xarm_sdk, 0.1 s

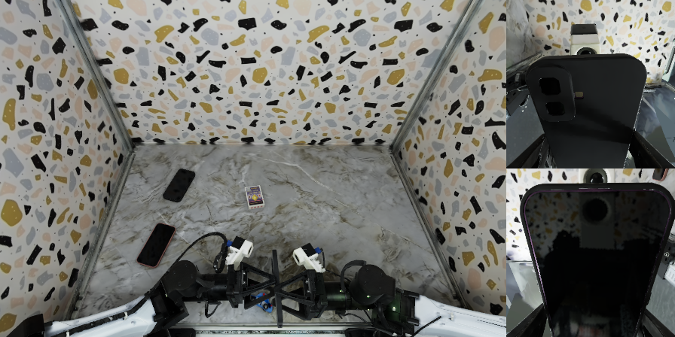R 48 -5 253, 0 100 -2, -1 -2 -100, 81. L 70 15 249, -1 -100 9, -1 9 100, 74. Camera -138 62 889, 65 -1 -76, 0 -100 1
right.set_servo_cartesian([48.2, -5.0, 253.3, -91.0, 0.8, 0.0])
right.set_gripper_position(744)
left.set_servo_cartesian([70.4, 15.2, 249.3, 84.8, -0.4, -0.7])
left.set_gripper_position(677)

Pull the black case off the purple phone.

right.set_servo_cartesian([48.2, -6.3, 250.8, -91.4, 0.9, 0.0])
right.set_gripper_position(725)
left.set_servo_cartesian([70.5, 15.0, 247.3, 85.1, -0.2, -0.6])
left.set_gripper_position(548)
